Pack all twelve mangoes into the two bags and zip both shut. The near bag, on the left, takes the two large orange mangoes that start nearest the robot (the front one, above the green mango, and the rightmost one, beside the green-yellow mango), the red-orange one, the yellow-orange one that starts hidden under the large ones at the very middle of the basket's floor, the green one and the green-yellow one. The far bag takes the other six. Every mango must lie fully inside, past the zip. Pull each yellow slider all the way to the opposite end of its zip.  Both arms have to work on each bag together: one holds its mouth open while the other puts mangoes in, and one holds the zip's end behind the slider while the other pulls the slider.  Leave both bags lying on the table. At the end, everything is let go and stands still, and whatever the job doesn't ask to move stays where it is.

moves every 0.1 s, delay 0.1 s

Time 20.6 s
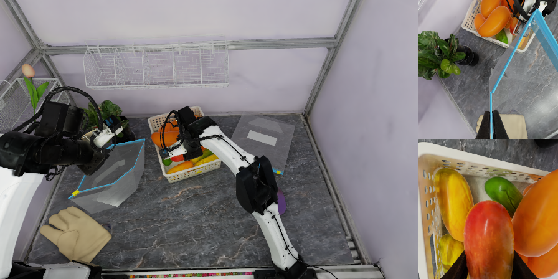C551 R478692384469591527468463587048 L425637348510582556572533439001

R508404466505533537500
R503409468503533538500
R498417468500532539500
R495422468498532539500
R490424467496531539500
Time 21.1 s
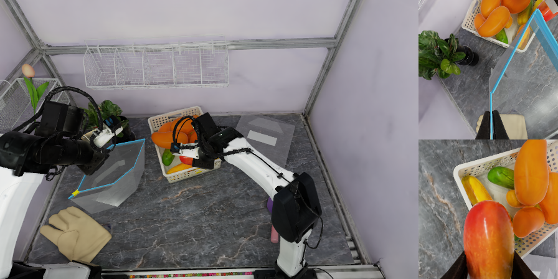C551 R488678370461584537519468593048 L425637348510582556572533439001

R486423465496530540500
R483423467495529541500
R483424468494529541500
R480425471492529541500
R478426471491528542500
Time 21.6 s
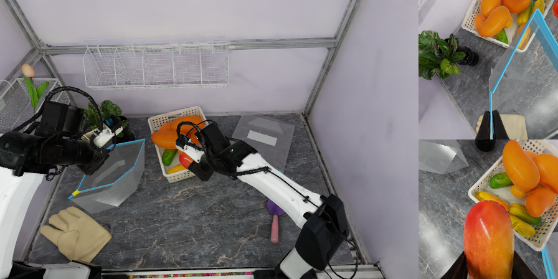C551 R486667357452577541559494580048 L425637348510582556572533439001

R475427472490527542500
R473427473489527542500
R469425475489526543500
R467424477488526544500
R464419479488526545500
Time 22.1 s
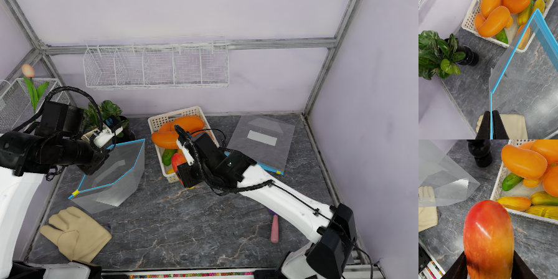C551 R477662346445572542580530553048 L425637348510582556572533439001

R462415482487525546500
R456412484486524547500
R453417486484524547500
R450423487482522545500
R450424487482521545500
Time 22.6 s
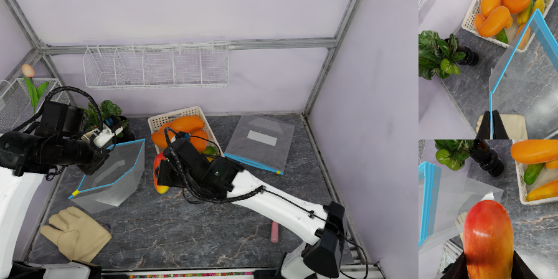C551 R461652340436563545575565515048 L425637348510582556572533439001

R451422489482519544500
R452420489483518543500
R468425491490512536500
R484431492496508529500
R497437492501504523500
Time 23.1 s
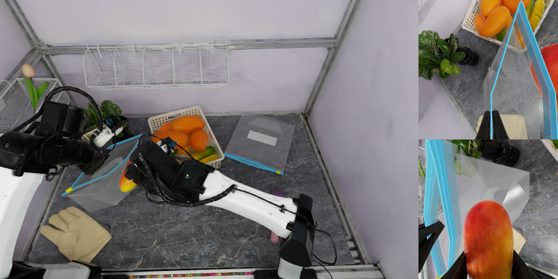C551 R444647338431556546556581484048 L425637348510582556572533439001

R499437493504501520500
R499437493505500519500
R499437493506499518500
R500441493506499517500
R503452493505499513500
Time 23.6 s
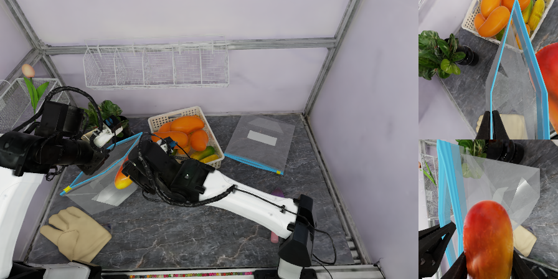C551 R443639338428549548547586483048 L425637348510582556572533439001

R504467494504499509500
R502485497502499504500
hold
R498510501
R498511501499500497500
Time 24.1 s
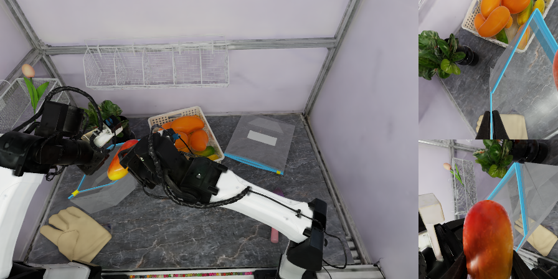C551 R444628337423539549538592487048 L425637348510582556572533439001

R498511501499500497500
R498510501499500497500
R498510501499500497500
R498510501
R499509500
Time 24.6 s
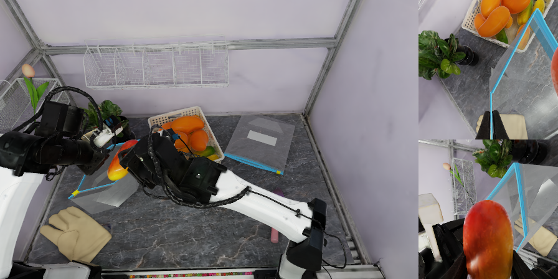C551 R444629337423540549539591486048 L425637348510582556572533439001

R500506500
R500503500
R500503500
hold
hold
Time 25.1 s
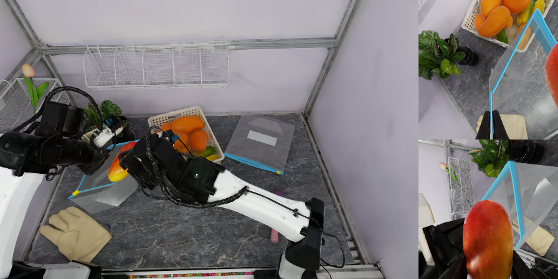C551 R444630337423542549540590486048 L425637348510582556572533439001

hold
hold
hold
hold
hold
hold
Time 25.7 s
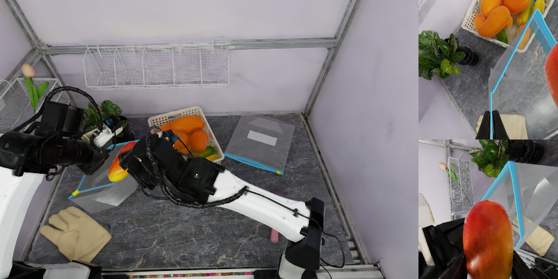C551 R444631337423542549540590486048 L425637348510582556572533439001

hold
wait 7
R491504506500498499500
R483508512500497497500
R476514515500497497500
R476516512500496498500
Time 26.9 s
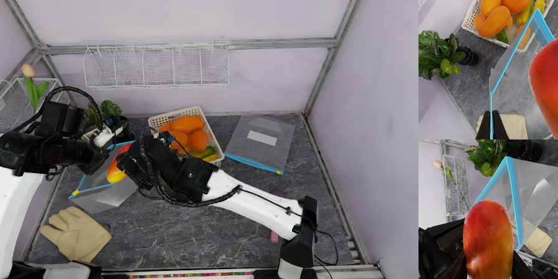C551 R439636339425545548545588486048 L425637348510582556572533439001

R481519509500497500500
R482518507501498503500
R481520506502498505500
R479526506501498505500
R480520505501498505500
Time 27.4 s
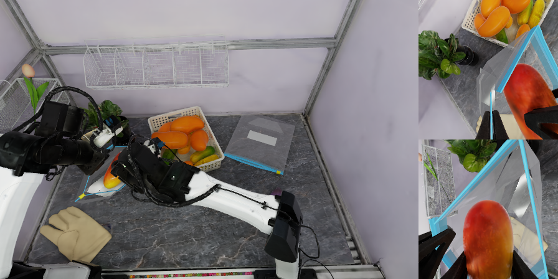C551 R433649341426549547548586486048 L425637348510582556572533439001

R483511504501499505500
R493506499501499506500 L504508496
R501507495501499506500 L508516493
R511520489501499505500 L515529487
R518519483501499506500 L521533484503499499500
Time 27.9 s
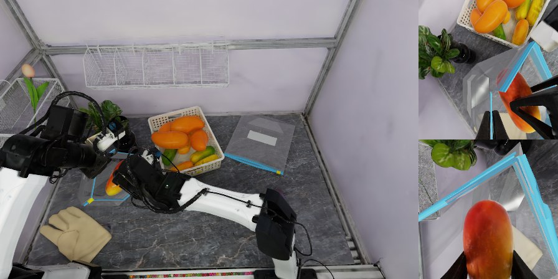C551 R432666341428552546552584485048 L427644345510585552571531436001

R521513480503500510500 L523537483505498499500
R520508482503500512500 L522537485506496498500
R514500488504501513500 L517529491507495498500
R508493494503502512500 L513519497507494497500
R501480500503503512514 L507504503507494497500
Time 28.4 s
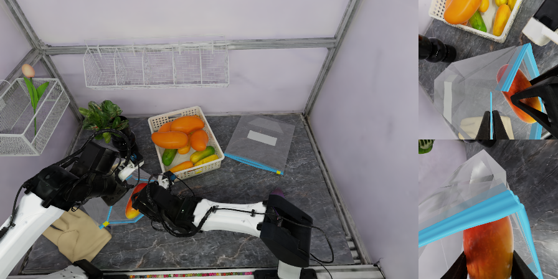C551 R441683332428554544554583487048 L435662336510585551568532434001

R498473502503502512513 L504496505506495497500
R498470503502502511508 L501493505505496497500
R499473502501502509500 L501494503504497498500
R500477502501502507500 L501495502503498498500
R500479501501502507500 L500496501503498499500
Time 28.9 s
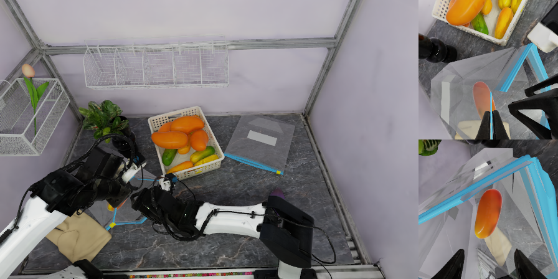C551 R441681332426549545549586488061 L436662338509583554571533438001

R508477496501501506500 L500496501
R516479491500501504500 L501498500
R521476489
R521473491
R520467496
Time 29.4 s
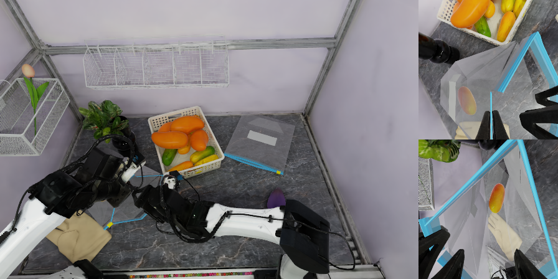C551 R446669330422541547541590489061 L436661338509582557572534439001

R520464499498500496500
R513475501498499495500
R508487499499499496500
R505504500498499495500
R502510501498499494500
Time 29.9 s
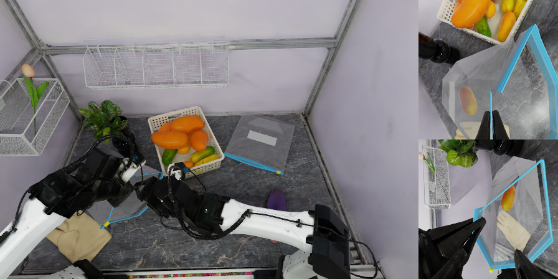C551 R450658329422541547541590489061 L436661338509582557572534440001

R501508501499499495500
R500506501499499496500
R499503502
R498501502
R498502501
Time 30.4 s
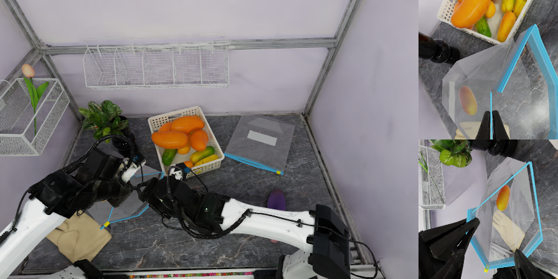C551 R451659329424544547544589488061 L436661338509582557572534439001

R498504500
R498505499
R499503499
hold
hold
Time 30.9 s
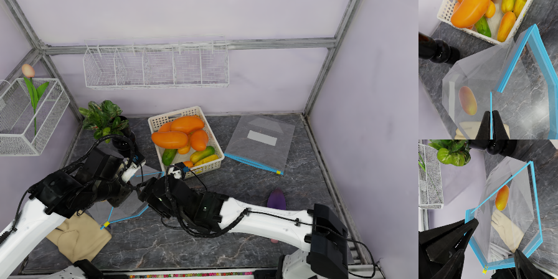C551 R450660329424545546545588488061 L436661338509582557572534439001

hold
R513490498502498499500
R527481496505497497500
R539484506512493490506 L498497501497500497500
R546489516519489484506 L496494503495500495500
R545505525523486478509 L495491504493501492500
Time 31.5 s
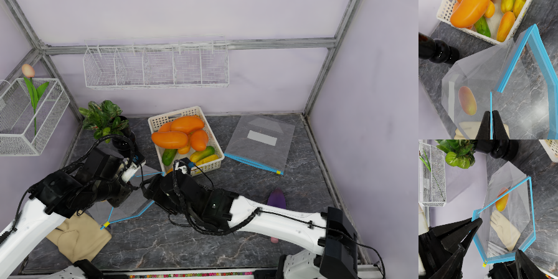C551 R459653332424544548549587498066 L436662338510583555573532439001

R540521525525483472506 L496486504493502491500
R533526524525480471508 L498484503494503490500
R530523524525477471505 L500485501493503490500
R525519526526476473508 L502489499495504492500
R521520528525475473506 L504492498497504494500
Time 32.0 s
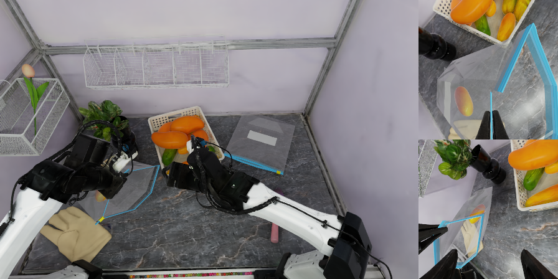C551 R474659347431553550571563532079 L433658341516586549577520439001

R513522530525474473508 L504494497498504496500
R509521532524473473505 L503493498499503497500
R504517535525473475505 L502493500
R502515537525472476500 L501493500
R498516538525471477500 L501494501
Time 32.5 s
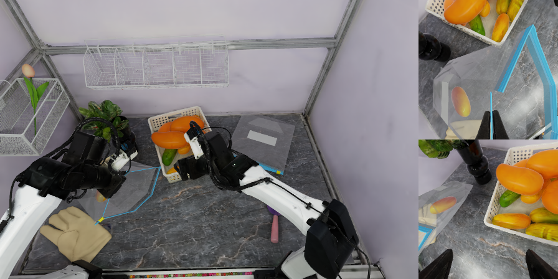C551 R479668363436561547572524565088 L434657340520586546576517437001

R495519540524471476500 L501496500
R491521540523471477500
R488522541523471477500
R484523542522470478500
R481525543522470478500
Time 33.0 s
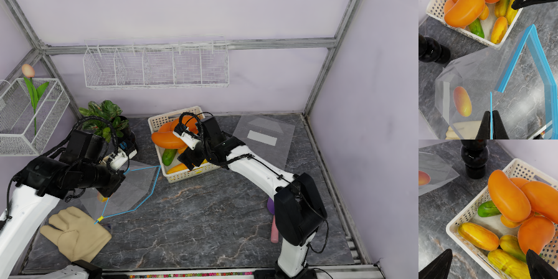C551 R476677383440566545547484587088 L434656340521586546575516436001

R477526542521470479500
R475529540520470479500
R475528535517472481500
R476527531515475482500
R486520515509482488500
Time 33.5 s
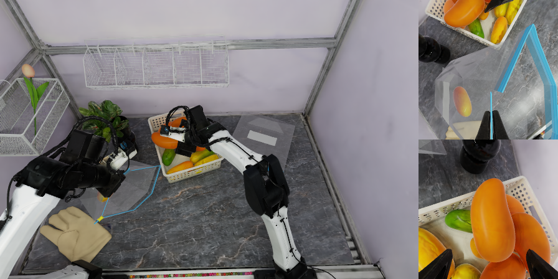C551 R465687402441569543509453588088 L434656340521586546575516436001

R495514503503489492500
R501509494499494496500
R500504495498497499500
R499504496
R500504496497499500500
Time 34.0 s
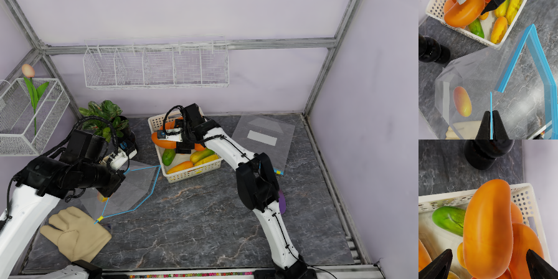C551 R464689403442570541498448585088 L434656340521586546575516436001

R500504497
R500503498
R499502499
R500502500
R500502501
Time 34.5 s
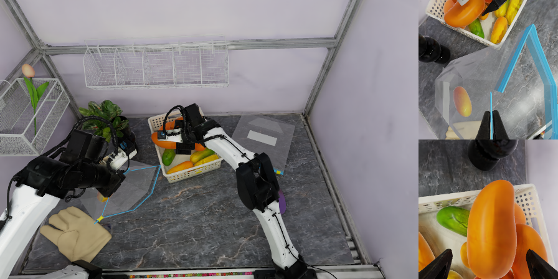C551 R464690403442571539497450586088 L434656340521586546575516436001

hold
hold
hold
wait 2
R499504504
R498509508500500499500
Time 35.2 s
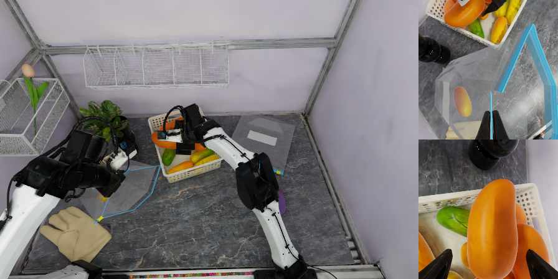C551 R464690403442571539497450587088 L434656340521586546575516436001

R496514512500500498500
R495518513499500497500
R492522511499500497500
R489525511
R490521507
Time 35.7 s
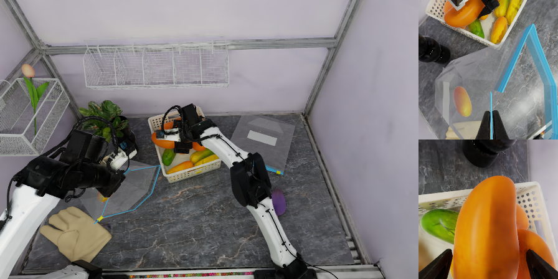C551 R460697409442572539497451587088 L434656340521586546575516436001

R491516505
R495508501501500498495
R497500500502500499495
R498499499501500498493
R498500499501500498493
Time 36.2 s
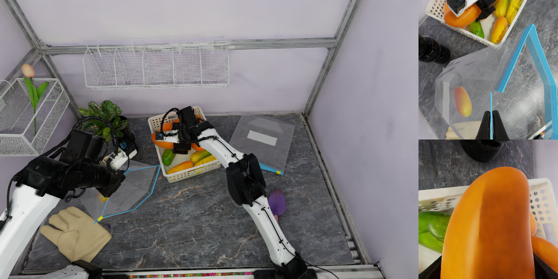C551 R459701410443573538497451587082 L434656340521586546575516436001

R498500499501500498493
R499502499501500498493
R500503499501500498493
R500502499501500499493
R499503499501500499493
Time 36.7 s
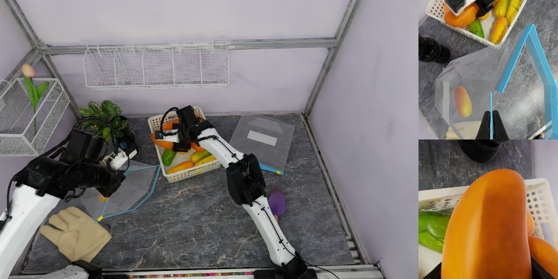C551 R459700411443573539497451587070 L434656340521586546575516436001

R499502499501500499493
R500502498500500499493
R500501498500500500495
R500501498500500500495
R500494498499500500506
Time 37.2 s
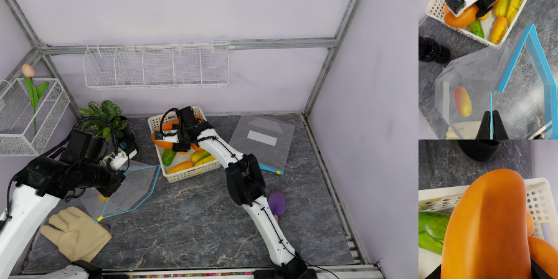C551 R459701411444572540497450586069 L434656340521586546575516436001

R501486497
R503478492
R504471488
R503451488503499503500
R503429488507499506500
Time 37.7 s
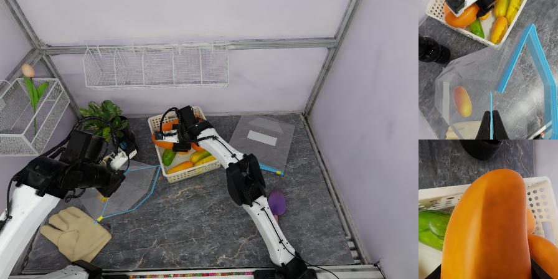C551 R460700409446575538496452588069 L434656340521586546575516436001

R511415482510497506500
R520409476513496506500
R531414465513493503500
R536420459514491501500
R535426454515489500500
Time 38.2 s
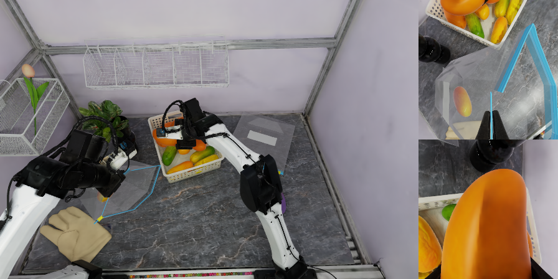C551 R468676396443572541491445583069 L434656340521586546575516436001

R534432451515488499500
R530438446515487499500
R526442441515486498500
R516449433515485497500
R508454429516485496500
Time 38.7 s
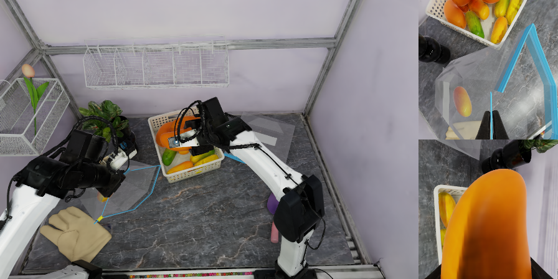C551 R481656375440567544477433571069 L434656340521586546575516436001

R494463426517485495500
R487471428517486495500
R476482436516488495500
R469490442516490496500
R464495454515493497500
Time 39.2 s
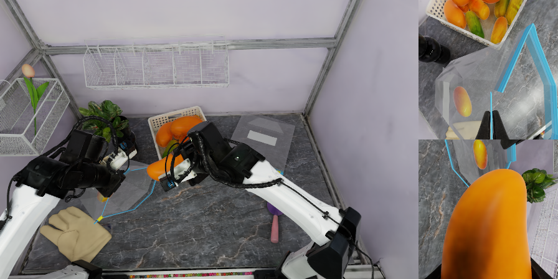C551 R472649342435565540455425549069 L434656340521586546575516436001

R461496463515495500500
R462492476514498503500
R462494484512499504500
R474494497509502504500
R486491504506503504500
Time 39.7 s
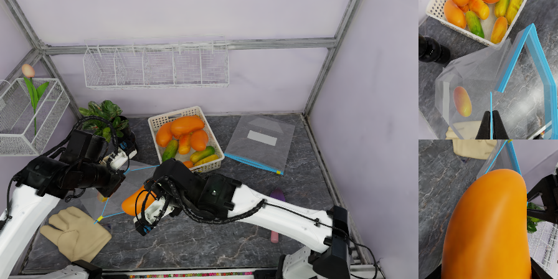C551 R458654325434563540446423534069 L434656340521586546575516436001

R494486508504504505500
R497484509503503506500
R496484507502502506500
R496485506502502506500
R497486506502502505500
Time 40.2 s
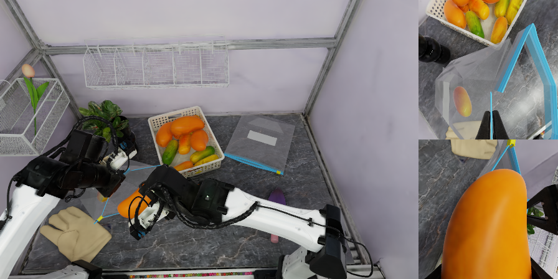C551 R456653326434562542447421532069 L434656340521586546575516436001

R498488505501502504500
R499490504500501503500
R499492502
R499496501
hold
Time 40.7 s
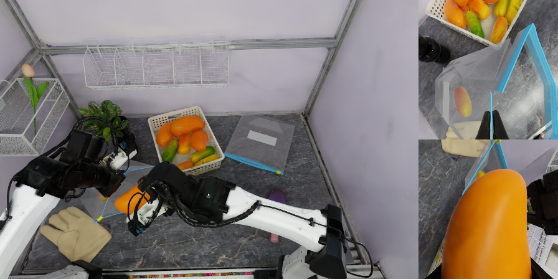C551 R456650327432559544451419532069 L434656340521586546575516436001

hold
hold
hold
R492506505501500500500
R484511511502500501500
R478519516503501501500
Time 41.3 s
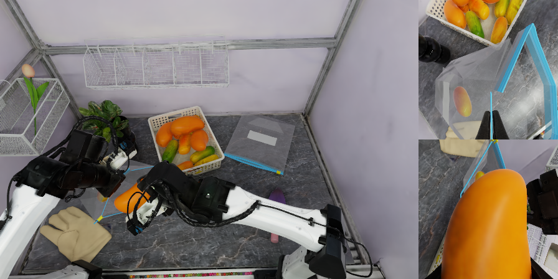C551 R454651328432558545451419532069 L434656340521586546575516436001

R475523517503500501500
R477528515503500501500
R479533514503499501500
R480538513
R480541513
